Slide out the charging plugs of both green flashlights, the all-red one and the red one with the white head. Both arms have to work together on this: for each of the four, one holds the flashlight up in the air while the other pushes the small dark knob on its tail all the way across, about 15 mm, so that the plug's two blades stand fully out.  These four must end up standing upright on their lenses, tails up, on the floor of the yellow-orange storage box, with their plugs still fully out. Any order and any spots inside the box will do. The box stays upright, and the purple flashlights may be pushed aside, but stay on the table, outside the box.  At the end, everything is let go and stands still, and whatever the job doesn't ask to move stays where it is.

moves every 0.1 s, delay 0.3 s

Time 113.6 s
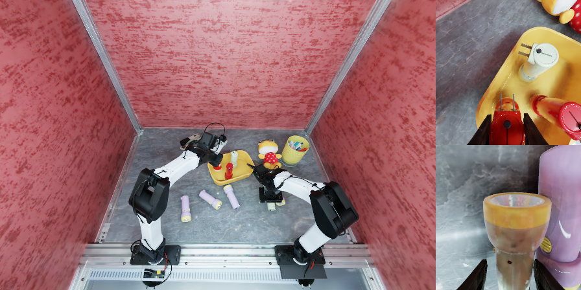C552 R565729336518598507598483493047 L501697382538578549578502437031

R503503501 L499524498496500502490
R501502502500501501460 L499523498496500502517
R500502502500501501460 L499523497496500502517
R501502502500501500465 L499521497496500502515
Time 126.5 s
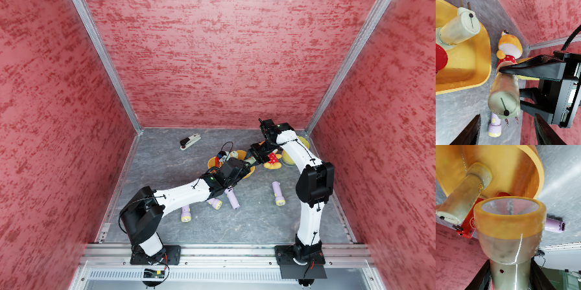C552 R533691371444583495549527417036 L532681357555551567555418517054

R501502500 L493495507504474497500
R501502500 L490499509503476499500
L488502510502478500500
L489502510502479500500
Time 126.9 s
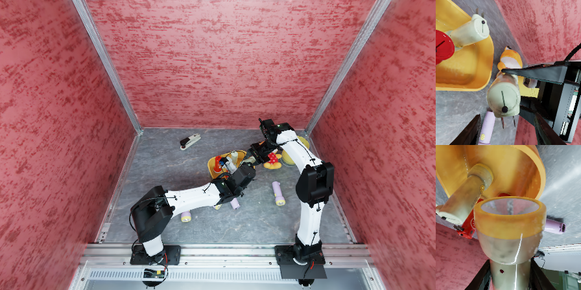C552 R533691372445583495549528417036 L536681357538547580546416527054

L490503508502478501500
L490502505501482501500
L490502501500488502500
L488502499500493503500
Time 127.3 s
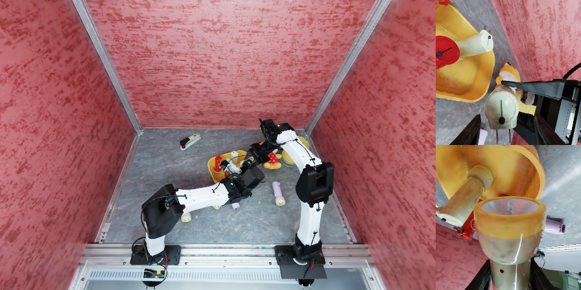C552 R533692372445583495549528417036 L536681361522544587538414534054

L490501498500496503500
L493500498499498503500
L494501498
L496500498
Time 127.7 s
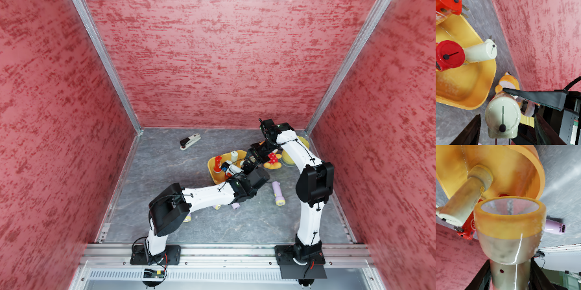C552 R533692372445583495549528417036 L535682363512542590533413537054

L498498498
L499497499
L500496499
L501496499
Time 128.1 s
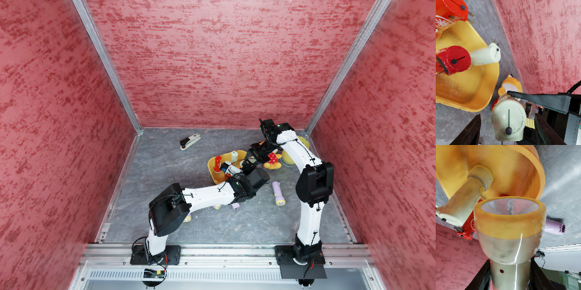C552 R533692372445583495549528417036 L534683363510544589535414538054

L501496500
L501496500
L500497500
L500497500
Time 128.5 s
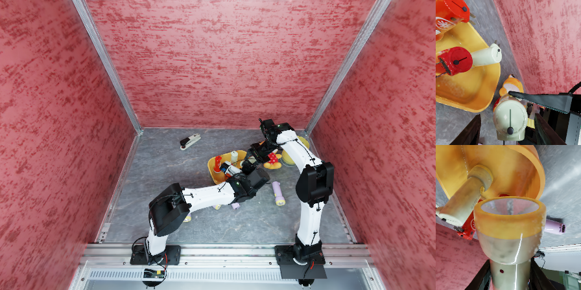C552 R533692372445583495549528417036 L533683362509544589536415538054

L500497500
L500497500
L500498500
L500498500
L500498500
L500498500
L500498500
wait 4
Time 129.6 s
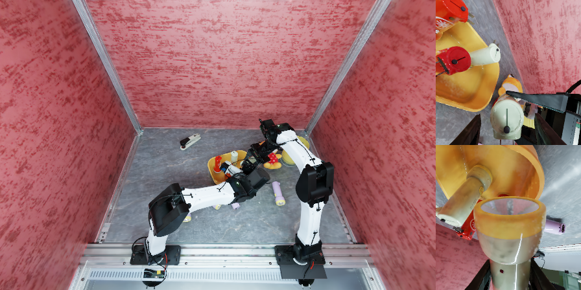C552 R533692372445583495549527417036 L534682362509544589535415538054

L501502503499501500500
L501504507498502501500
L501506510497504502500
L503508511496505502500
L501507511496504502491
L502506508497503502491
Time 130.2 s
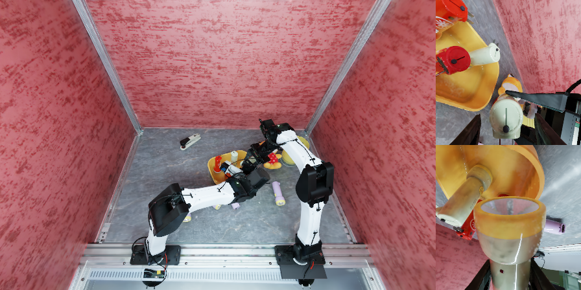C552 R533692372445583495549527417036 L534682362510544589536415538054

L502507505498502502495
L502508503498502502500
L502508503
L501508503
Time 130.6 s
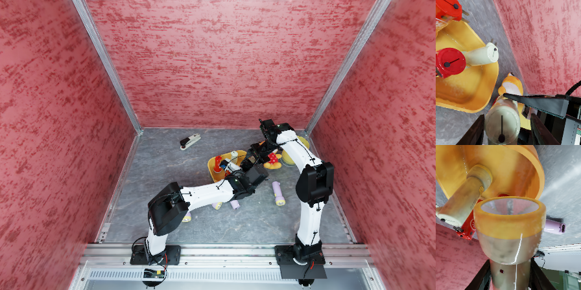C552 R533692372445583495549527417036 L534682364512546588537416539046

L501507504498501501460
L500507504499500501460
L502503503500500500466
L501503503500499500466
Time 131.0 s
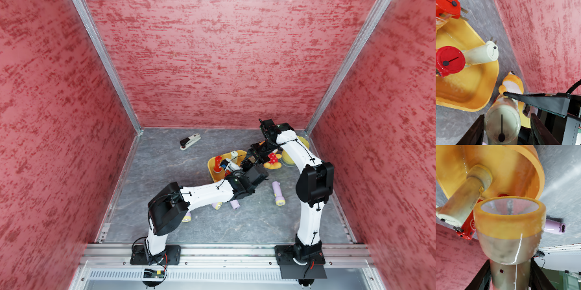C552 R533692372444583495548528417036 L534683364513547587538416539040

L501502502500499500466
L500502502
L499503501
R500499499501500499517 L499502501
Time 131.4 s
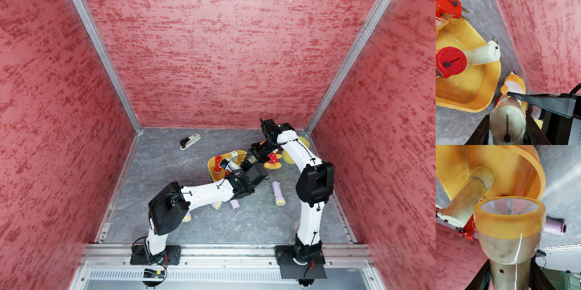C552 R534692373444583496548528417036 L534683364513548587539417540035

R500499499500500499517 L499502501
R503494500500500499516 L499502501
R507489501 L499498499
R516478502501500500500 L501494499500502501490
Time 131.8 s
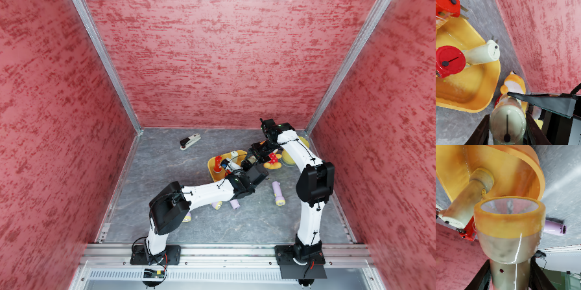C552 R534692373444583496548528417044 L535684365513548587539417540035

R523470503 L503492500500503503490
R534469499504500500500 L505488503500506507490
R540473494505499500500 L506486506499508511490
R532483489503499499500 L504492505498508512490
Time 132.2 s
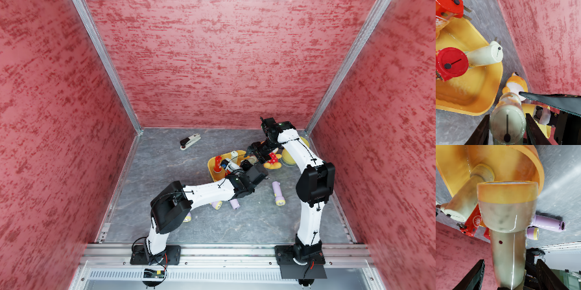C552 R534688372444583496548529417052 L534685366512548587540417540035

R527480485509495499500 L504495505497510516490
R525479482514493498500 L504498504496512519490
R521482484518490495500 L505495506496514522490
R518485490522488493500 L504493506496515522490
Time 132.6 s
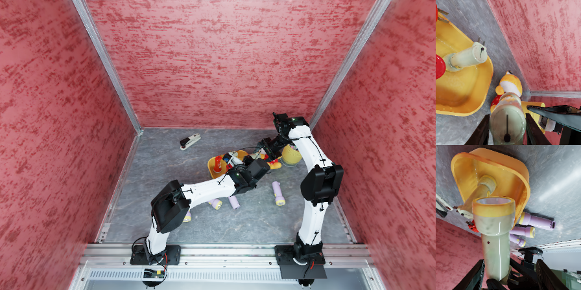C552 R545682373444583499547531417052 L537679368515548587545419537035

R513489495524486491500 L502493505496516523490
R511492498524484490500 L501494503496517523490
R511493500525484490500 L501495502496517524490
R510492501526484489500 L500495502496518524490
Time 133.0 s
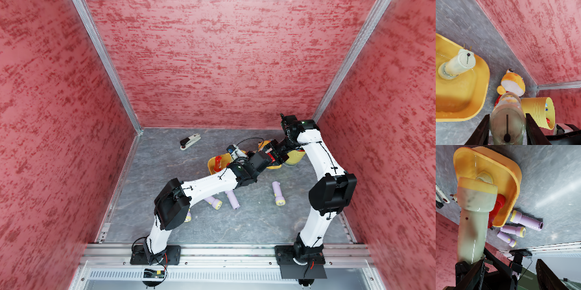C552 R549678366446584505555539426052 L539675371516552584561428533035

R509491500526484489500 L500497502496518523490
R509489501527484488500 L499500501496518523490
R510489502527484488500 L500506501495518523490
R511490503526485487500 L501512502495518523490
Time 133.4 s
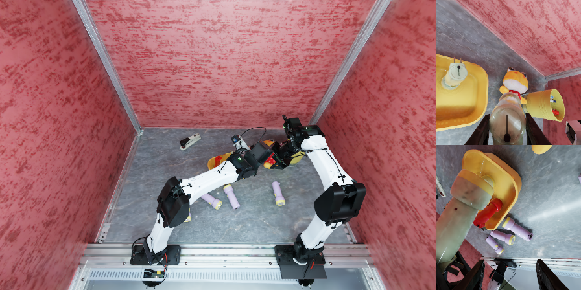C552 R552678363452587513568546443052 L539670374519556581576440524035

R511489504526485487500 L501517502495518523490
R511489504526485487500 L501520502494518523490
R511489504526485486500 L501520501494518522490
R511488504526486486500 L501519501495519520490
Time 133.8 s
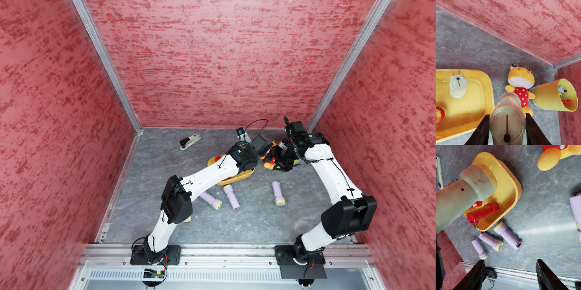C552 R554677360458587524580548465052 L540669376520561576589455513035

R511487505527486485500 L499519500495519520490
R511487506527487485500 L499518501494519520490
R511487506527487485500 L500517502495520519490
R512486507527487484500 L500519500494520518490
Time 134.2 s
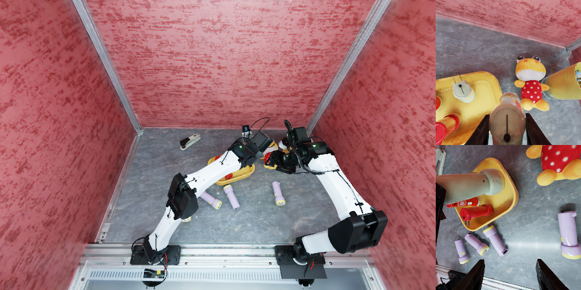C552 R556677357463586535589543486052 L540673378519568571596473500035

R512485507527488484500 L497522498494520518490
R512484507527489483500 L498521498494520517490
R511484507524491485500 L498521497495517514490
R510484509521493487500 L499519496496513511490
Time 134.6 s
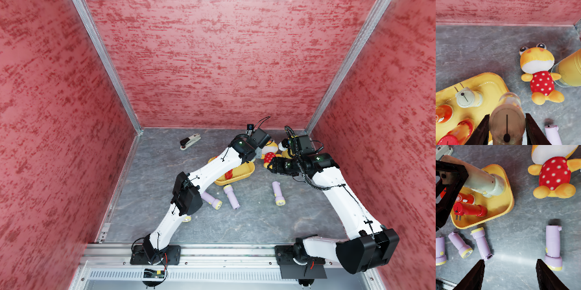C552 R559677354468583546594532507052 L540677381520573565598487485035

R509485510518495490500 L499517495496510508490
R507487510516496491500 L500517495497508507490
R505487509513497494500 L499516496497506505490
R504486509513498495500 L499518497497504505490
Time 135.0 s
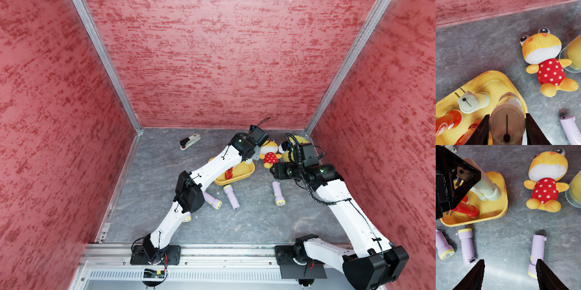C552 R562677353473578557596518521052 L539681381520578560596497472035

R505486508512498495500 L499519497497503503490
R505487507512498496500 L500516498498503502490
R504487507510499497500 L500514498498503502490
R503487508509500498500 L501504499
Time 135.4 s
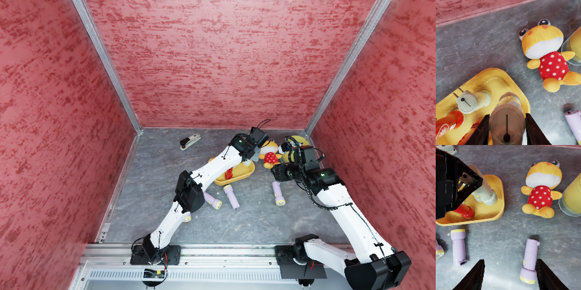C552 R563677353476576561596510526052 L539684381519579558595500468035

R503487509508501499500 L502498500
R502488508508501499500 L502499499
R502488508507501499500 L501499499
R501490506506501500500 L501499499
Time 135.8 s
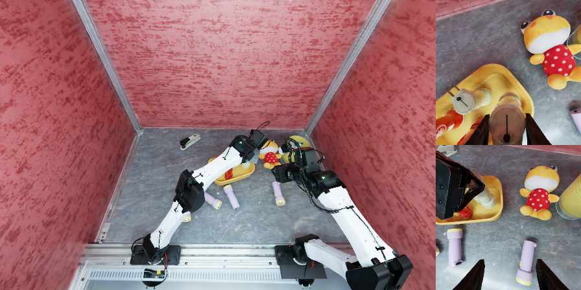C552 R563677353476574563596507528052 L538688380518581556594502467035

R501493504504501500500 L500498498
R500495503 L500496499
R500498501 L499496499
L499496499
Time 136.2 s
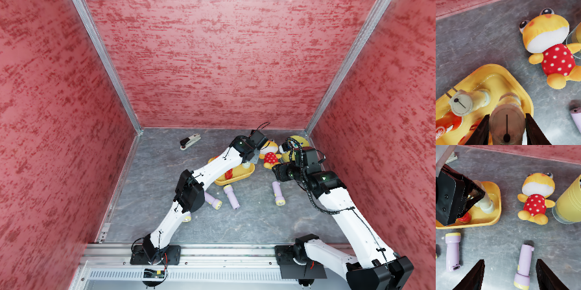C552 R564675354477571566596505528052 L539688380519581556594502466035

L499496499
L500493500
L500493500
L500493500
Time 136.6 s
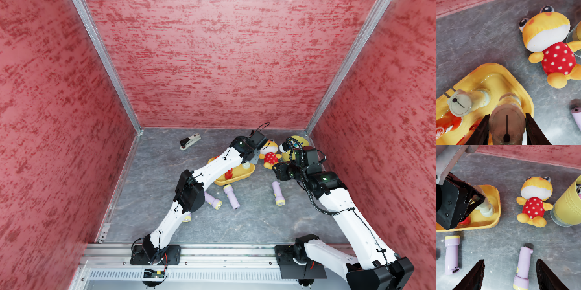C552 R564674355478570568596504527052 L539689380518581555594502465035

L500493500
L500494500
L500495500
L500496500
L500498500
hold
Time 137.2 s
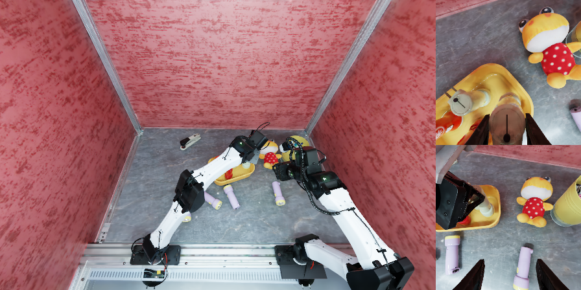C552 R564674355478570568596504527052 L539688380519581556594502465035

hold
L500504500
L499508501
L498520501
L498531501
L498535502
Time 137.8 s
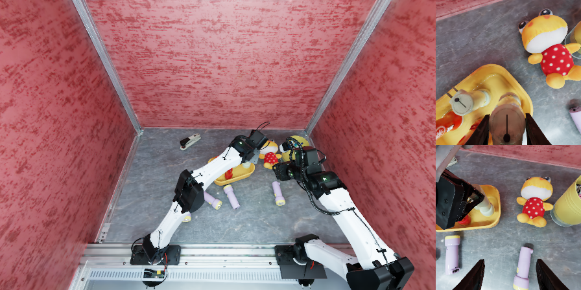C552 R564674355478570568596504527052 L539688380519581556594502465035

L501532504
L503523504
L504516504502500498490
L503511503502500498490
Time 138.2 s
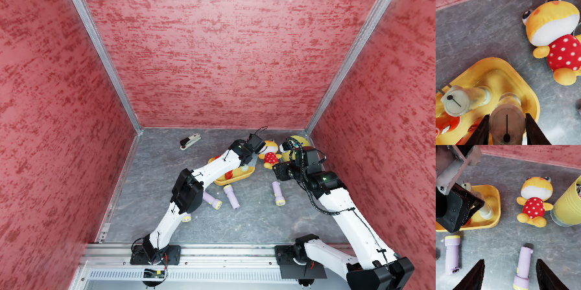C552 R564674355478570568596504527052 L537695379518582555594503466035

L502509502
L501508501
L500507501
L500506500500500500514
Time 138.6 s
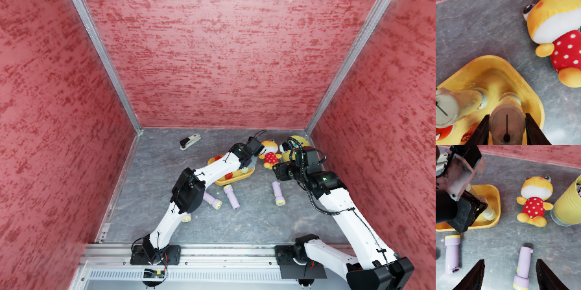C552 R564674355478570568596504527052 L537700380519581556594502466035

L499507499500500500513
L498507499500500500512
L498508499
L499508499
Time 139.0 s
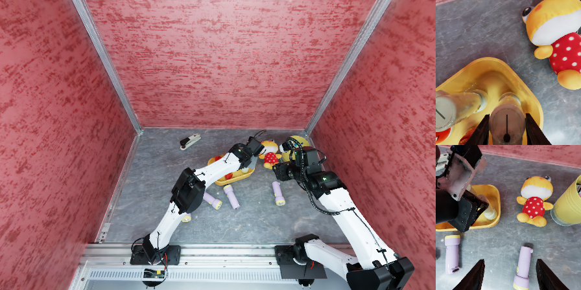C552 R564674355478570568596504527052 L538700381520580557594501466041

L499507499
L499507499
L499507499
L498502497
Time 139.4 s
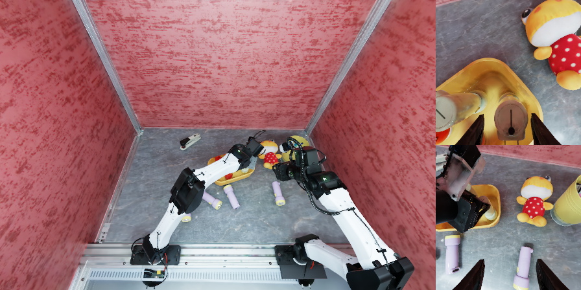C552 R564674355478570568596504527052 L538700381520579557594501466047

L497499495
L495490489
L494479484
L493468479
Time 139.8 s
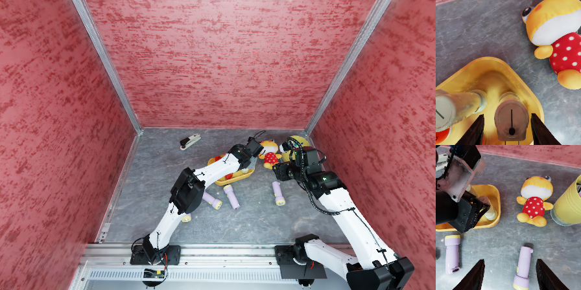C552 R564674355478570568596504527052 L538701380520580557594501466047

L492462476
L492462473
L492465471
L492474474498499503500
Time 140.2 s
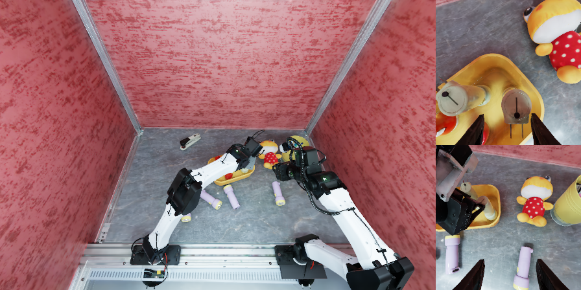C552 R564674355478570568596504527052 L535696378520580557594501466047

L493479479498499503500
L495485487499499503500
L497488491
L499490493
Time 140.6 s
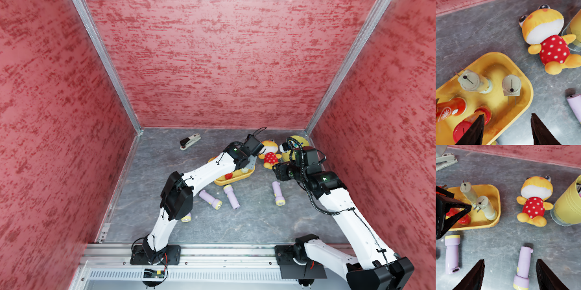C552 R564674355478570568596504527052 L534685371521579557594500465047

L500491494
L501490495
L502491496
L501494497
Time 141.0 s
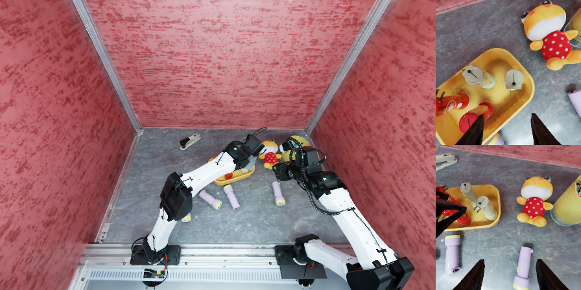C552 R564674355478570568596504527052 L532684370519581556594502466047

L500497499
hold
hold
hold
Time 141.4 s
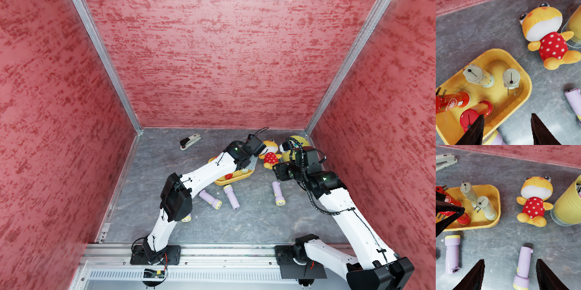C552 R564674355478570568596504527052 L533682369519580557594502466047

hold
hold
hold
hold
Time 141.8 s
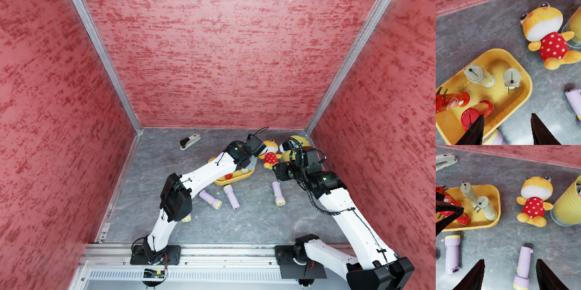C552 R564674355478570568596504527052 L533682369518580557594502466047

hold
hold
hold
hold
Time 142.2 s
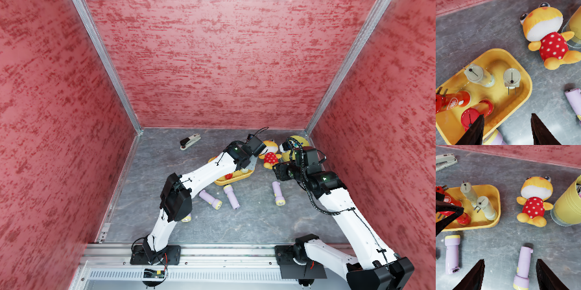C552 R564674355478570568596504527052 L533682369518580557594502466047

hold
hold
hold
hold
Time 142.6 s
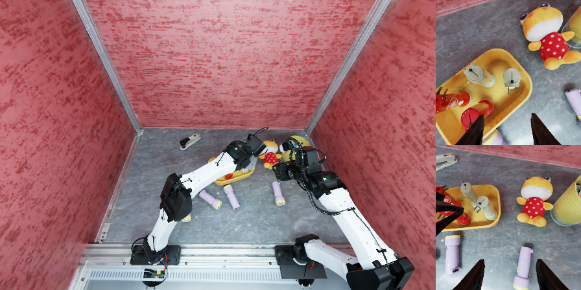C552 R564674355478570568596504527052 L533682369518580557594502466047

done
